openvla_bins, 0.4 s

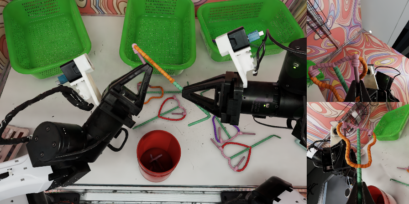R 68 -18 406, -95 -10 31, 32 -37 87, 7. L -15 -55 384, 62 -78 -12, 15 27 -95, 5. Camera 690, 3 -45 -89

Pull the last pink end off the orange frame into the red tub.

127 129 127 128 127 126 12 127 130 127 128 130 122 1
